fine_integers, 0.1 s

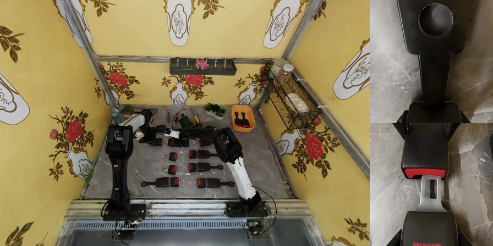R 407 80 18, 5 67 -74, 99 -10 -3, 51. L 415 207 21, -5 -22 -97, 99 -11 -2, 48. Camera -137 26 899, 63 -3 -78, -3 -100 1
40723,8012,1799,-18948,-16903,-7076,5109,41513,20654,2057,22319,19943,-2826,4772

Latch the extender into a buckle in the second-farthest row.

40847,9156,2583,-18456,-16874,-7543,2992,41956,18879,2539,21993,19424,-3208,2990
